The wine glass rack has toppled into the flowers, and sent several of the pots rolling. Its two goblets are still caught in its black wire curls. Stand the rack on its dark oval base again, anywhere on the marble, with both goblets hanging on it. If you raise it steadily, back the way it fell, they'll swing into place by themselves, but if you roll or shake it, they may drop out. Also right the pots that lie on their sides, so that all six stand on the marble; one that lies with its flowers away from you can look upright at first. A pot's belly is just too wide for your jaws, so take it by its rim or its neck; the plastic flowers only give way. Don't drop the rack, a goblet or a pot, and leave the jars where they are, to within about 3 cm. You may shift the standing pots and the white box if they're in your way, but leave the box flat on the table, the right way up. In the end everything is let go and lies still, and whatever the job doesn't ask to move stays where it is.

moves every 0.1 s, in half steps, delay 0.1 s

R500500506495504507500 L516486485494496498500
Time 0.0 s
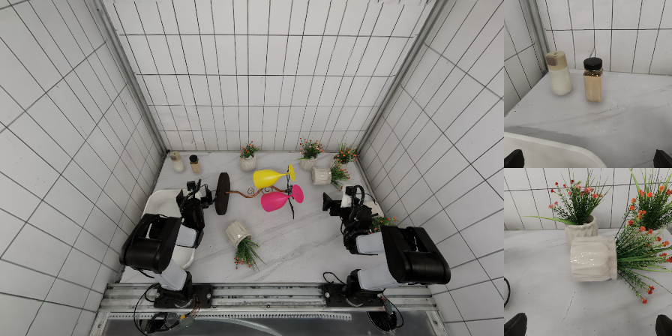C550 R592689374490521597599506509094 L437688377473517595596505526093

R500500513491510512500 L532474471489494496500
R499498519487514519500 L548460456483490494500
R503486527485520522500 L549460450479482492500
R509484527487524523500 L542474450472478494500
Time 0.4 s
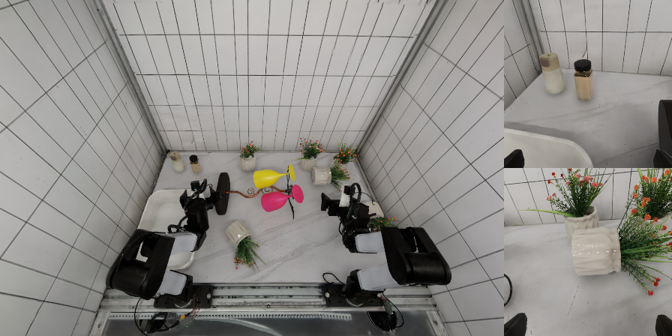C550 R591690375491527596599511506094 L445682373475520595597503525093

R510490525483524523500 L538492444465474496500
R511500521480526525500 L533502435463472497500
R511500521479526526500 L535502430465470497500
R509496516486520520500 L511504442472472500500
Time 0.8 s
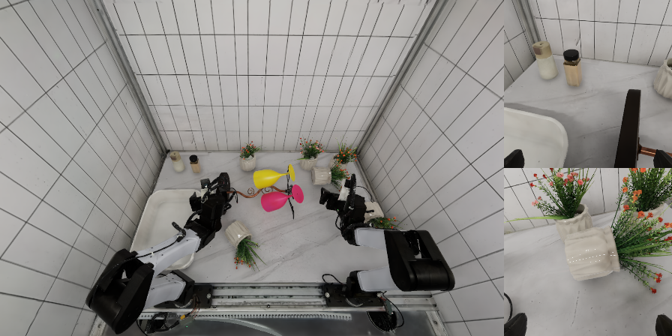C550 R591690379498535593597523493094 L458677365472535589596502529093

R507494515486520520500 L510502440474472501500
R506494517486522520500 L516508435474472501500
R504488523485522522500 L535502430472472500500
R506486517489518517500 L518500445480476501500
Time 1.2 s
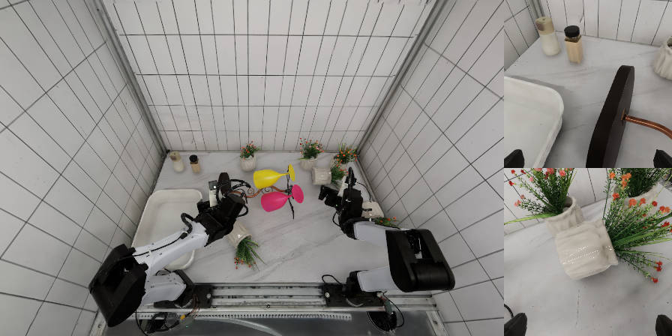C550 R591690381501542591594530485094 L465677358467545583594503535093

R507494515487520519500 L507504441480474503500
R505502515484520520500 L510506433480474503500
R505500521481522523500 L530500430478474502500
R504498517485518518500 L518496445484478503500
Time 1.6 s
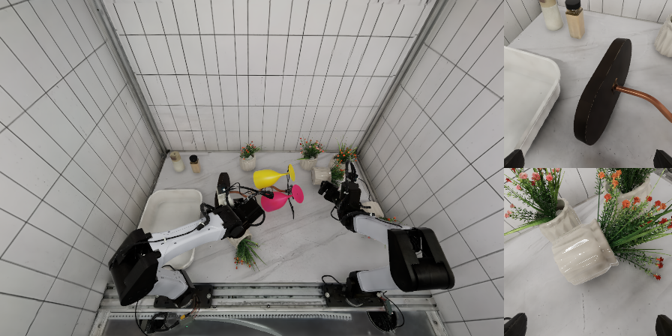C550 R592689384504548588589537475094 L474678351463556574591504542093

R505502515485520518500 L513504443482476502500
R504506512482520519500 L515510437478478502500
R504504518479522522500 L536514432474478501500
R505498515486518516500 L523508444480482501500
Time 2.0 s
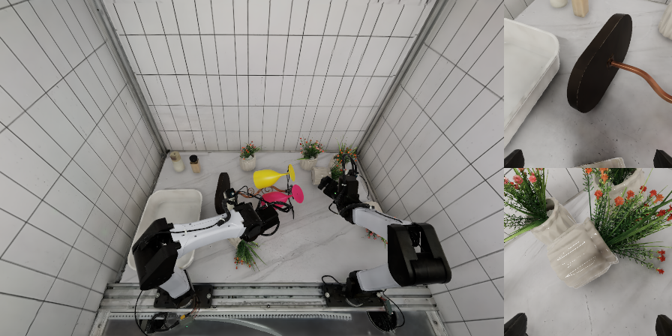C550 R592689387506556582582544464094 L484680342459564565587505549093

R503500514485520518500 L517512444480480503500
R504504512482520519500 L518518441477480504500
R504504518480522520500 L535524434475482504500
R503498514486518516500 L522518446479486505500
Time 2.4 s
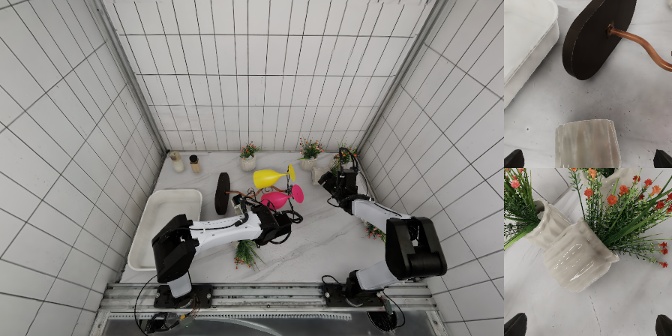C550 R592689389507562578576548455094 L490683336458571557584507554093

R505500510485520518500 L517520449479484505500
R505504510480520518500 L520526448479484505500
R503504516479522522500 L530534443476484506500
R502502522475526527500 L531540439476486506500
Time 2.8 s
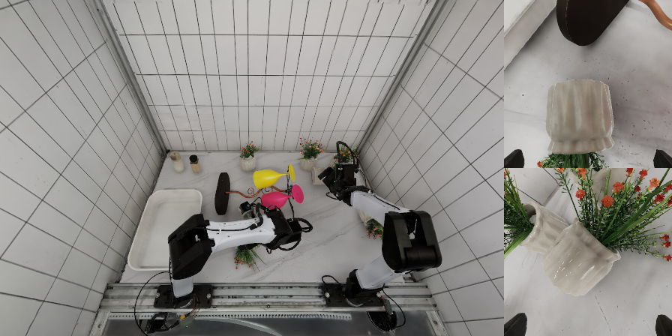C550 R592689392508568573567550446094 L497688329458577547581509558093

R501504520471528532500 L527538444478486507500
R500506511478522526500 L508520460485488507500
R504510506475524527500 L495506474490492509500
R502512505470526529500 L484494486494494511500
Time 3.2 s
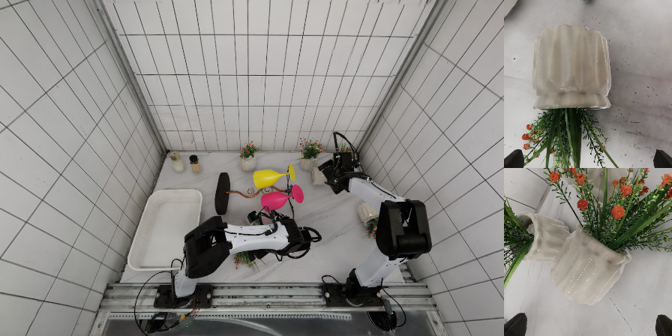C550 R591688397506576564553552433094 L504696322458582538578512561093

R502508518468530535500 L482490491496496511500
R501506520467532537500 L483488494498498512500
R500510511464532540500 L483488494498498512500
R500514504463530537500 L482490496497498514500
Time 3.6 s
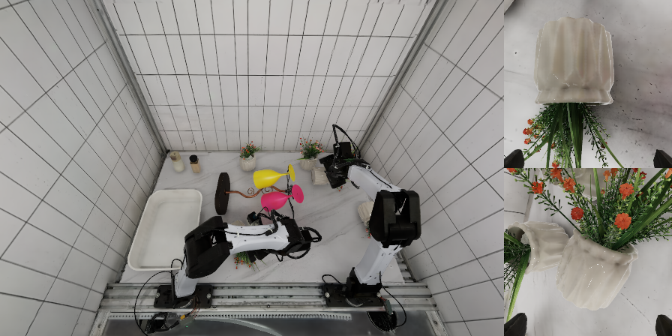C550 R591688404501584554534551421094 L504695322457583537577512562093

R498516493468524529500 L482494496498500512500
R498514489469522525500 L485496494498500510500
R496512488472520524500 L491496497
R499508497475520523500 L494498498
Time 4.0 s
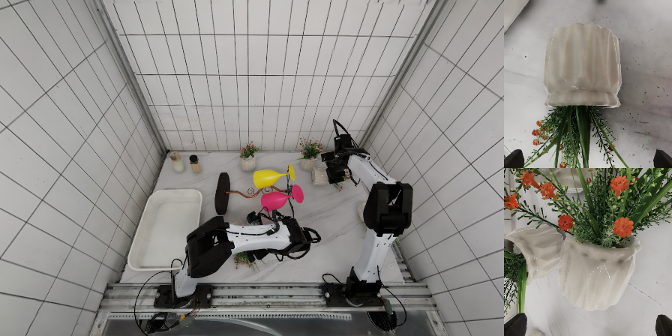C550 R590688406494589544519545412094 L502694321453581535576517563093

R502510494478516519500
R503510493478516519500
R500510494476516519500
R500508494482512515500
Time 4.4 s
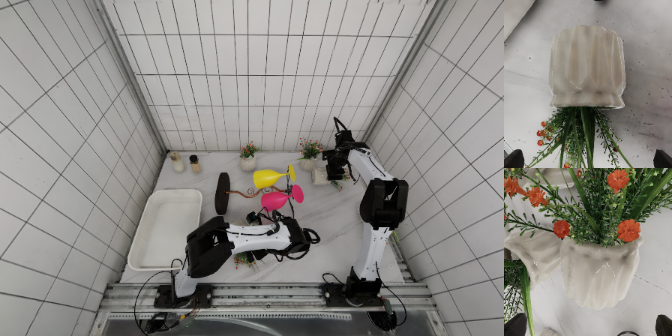C550 R590689408490591539509540409094 L502694321452581535576518562093

R500508489484508509500
R501508481487506506500
R503506486490504505500
R504506489492504504500
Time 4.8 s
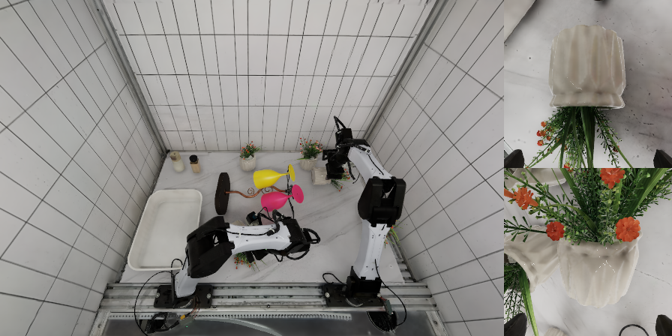C550 R590689408487593535504536407094 L502694321452581535576518562093

R505506491493504502500
R507504494494502500500
R503504497
hold
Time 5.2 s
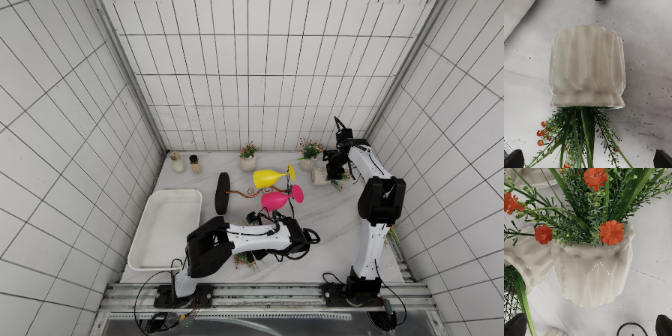C550 R590689407487593533503534406094 L502694321452581535576518562093

hold
hold
hold
hold
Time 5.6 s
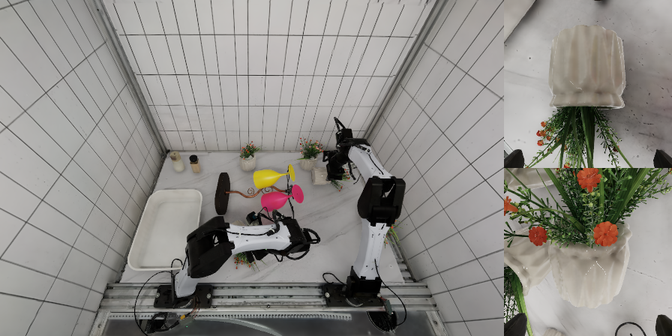C550 R590690406487594532503533406094 L502694321452581535576518562093

R512514507502502501500 L494514504
R526528512 L487528506
R540550519502504501500 L476546508
R545570523 L470554512
R530560518 L480538514
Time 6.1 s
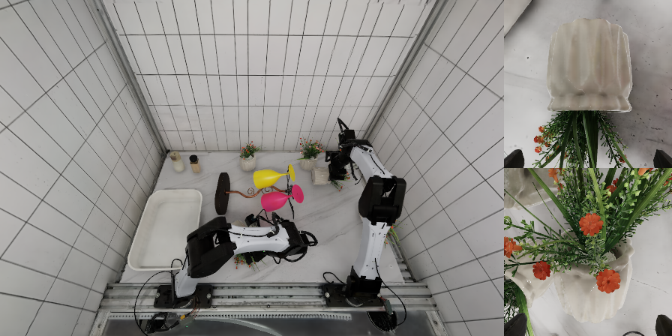C550 R596694409488594533499533406094 L499701320451579536576519562093

R517556517 L486532520500498494500
R510546519 L490526522501500492500
R508542518504496500500 L485526518
R507546515 L483522517
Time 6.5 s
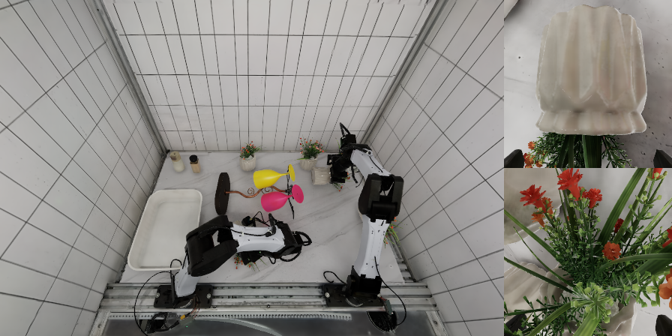C550 R599701411488594532499533405094 L497706322451580535575518563093

R504544512 L490516515
R502538511 L490510515
R501532509 L491508514
R500526506 L491504512
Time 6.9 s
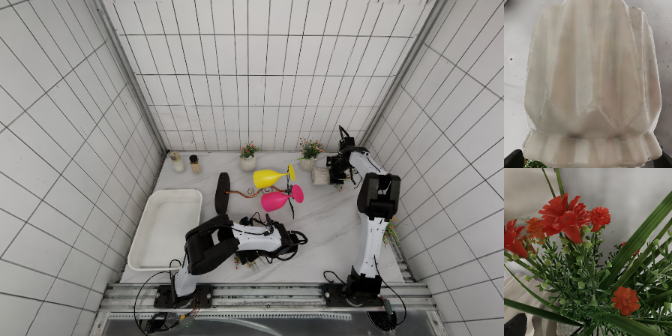C550 R600706413488594533499533406094 L495710324452580535576518563093

R499526504 L491502512
R499526504 L489502511
R499530504 L488504510
R499528502 L488502510
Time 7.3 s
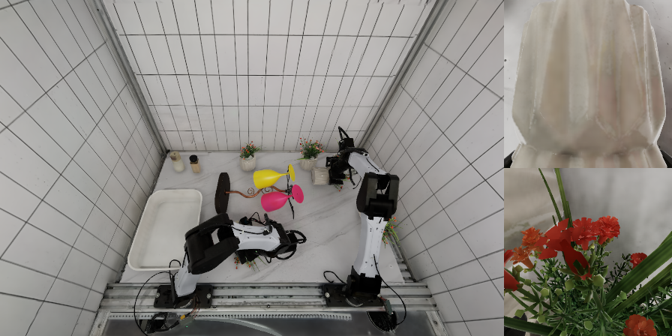C550 R600708414488593533499534406094 L494711324452580535576517563093

R498522499 L490500509
R498516499 L493496508
R498512499 L493494506
R499512497 L493494506
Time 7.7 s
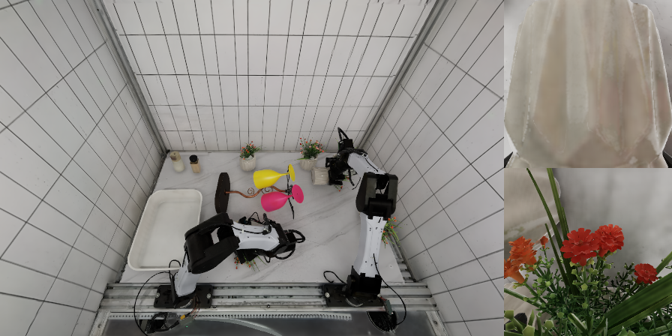C550 R600709414488594533499533406094 L494712325453581535576517563093

R499512497 L492494505
R497512497 L494494504
R498508499 L497492501
L502492501
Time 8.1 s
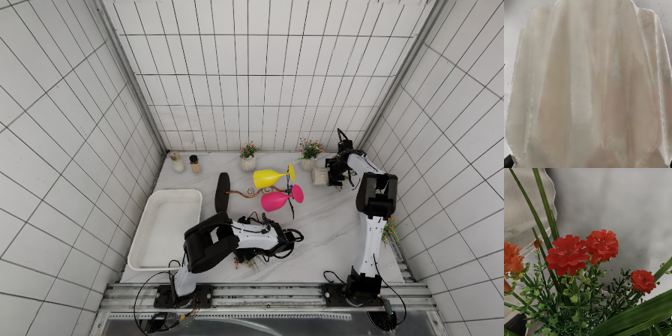C550 R600711414488594533500533406094 L493712325452581535576518563093

L502494501
hold
hold
hold
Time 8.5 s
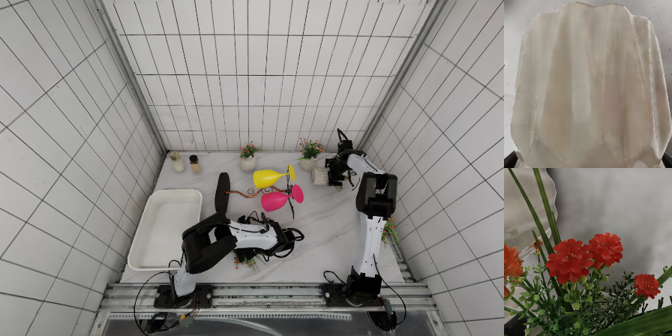C550 R600711414488594533501534406094 L493711326453581535576517562093

R499500497500500500494 L500500500499500502494
R501500498500500500494 L498502499499500502494
R501500498500500500487 L498502499499500502487
R499498497498500499487 L498500499499500502487
R499498497498500499487 L498502499499500502487
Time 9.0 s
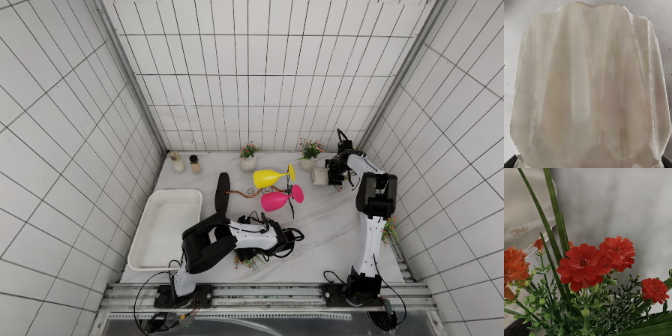C550 R600711414488593534501534406086 L493711326453581535576517562086

R499498497498500499494 L498500499499500502494
R499498497497500501494 L500500500499500502494
R499498497497500501494 L500500500499500502494
R498498499500500500504 L498500499499500502504
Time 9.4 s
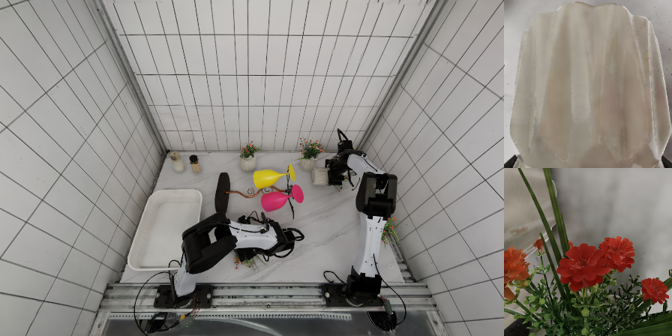C550 R600711414488593534501534406086 L493711326453581535576517562086

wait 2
R500472500500498496500 L500476500496498499500
R500448500501496492500 L500452500493496495500
R501418503501490479500 L501424498485492488500
R504396508507486469500 L500404496478490479500
R499396508509480459500 L496402492470488472500
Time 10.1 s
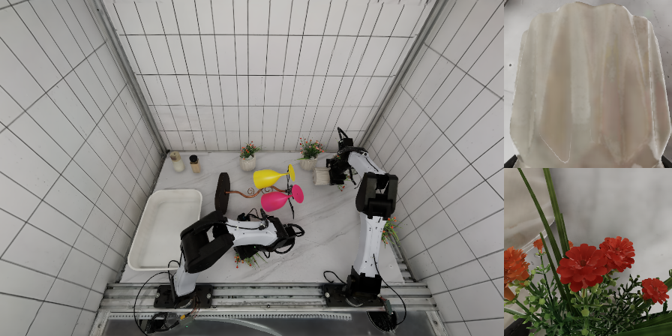C550 R602705413493595530505530405086 L494705326456585529575517564086

R497406503509476452500 L494412487465486468500
R501416498511476447500 L494436481461486466500
R508416501517476444500 L498454476459488466500
R513412505524476443500 L505468476461488462500
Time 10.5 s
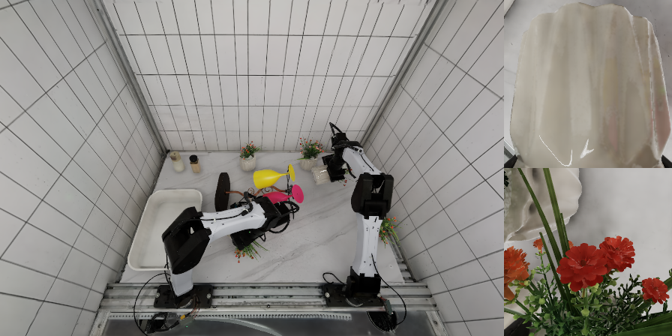C550 R599702411509596527525524406086 L492694327467594510571517569086

R515412510528476442500 L510472478463488456500
R515418518534476444500 L515474482464486453500
R514422525536476443500 L519476484468486449500
R515424527540476444500 L522482482468486448500
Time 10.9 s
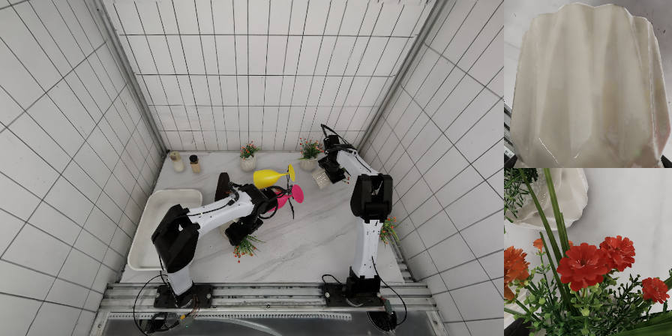C550 R599700409525592531542518411086 L491692326482598492567518572086

R514420531543476443500 L522486481469488446500
R513414535548478445500 L523488483472488445500
R511408538551478444500 L528486487472488443500
R511406538554478446500 L531482490476486440500
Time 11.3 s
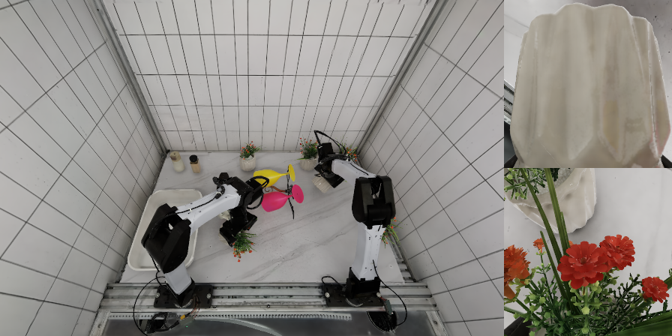C550 R599701407540581543561511422086 L489692325505596474562518576086

R510408536554478446500 L533480491476486438500
R511414534554480447500 L533480491479486437500
R510418531553480449500 L535480492481486437500
R507422528555480450500 L536482494481484435500
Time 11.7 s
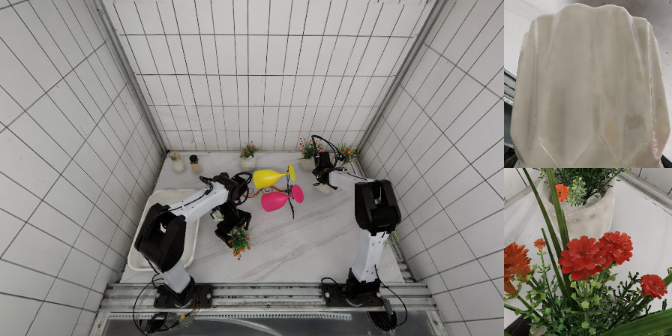C550 R599699408548563561575506434086 L489692324528589463558515580086

R504428523554480452500 L536482496482484434500
R503434520555480455500 L537484499485484432500
R502438518555480456500 L538484501489484432500
R502452518549486465500 L538494501492488441500
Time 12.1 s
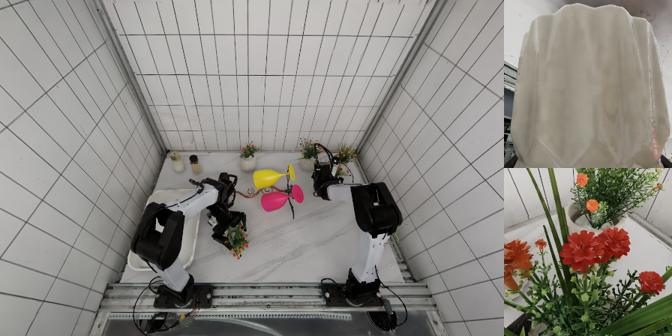C550 R599699409550542576584498446086 L489694323550576458552512584086

R499464519544490474500 L537502505495490449500
R500464513535496485500 L536496507499494461500
R500474506526498493500 L531502507500496470500
R501482503520500497500 L529502509501496475500
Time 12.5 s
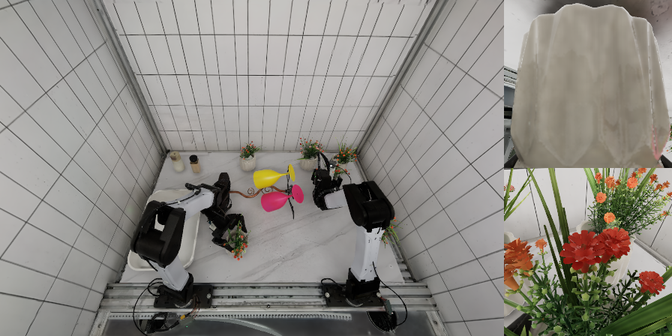C550 R599699411549527583587494451086 L490696323560569458551507585086

R500488500518500498500 L526502505500496478500
R501492498515500499500 L525504503497496480500
R500498496513502500500 L524502505499496480500
R500504496510502502500 L524504505499496480500
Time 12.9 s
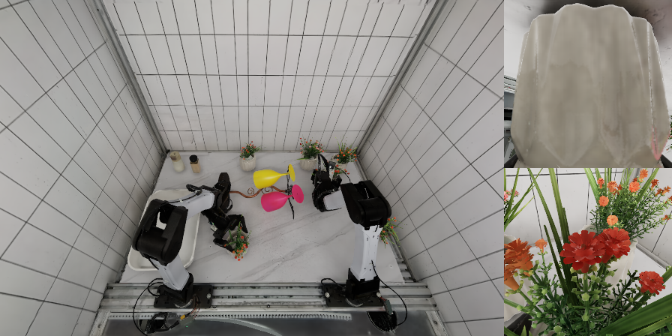C550 R599699412549523584587495451086 L491699323561567458551506586086

R500502494508502501500 L520502503498496482500
R503508493506502500500 L518508503499496485500
R503514493 L516512504499498487500
R501512492 L516512504500498487500
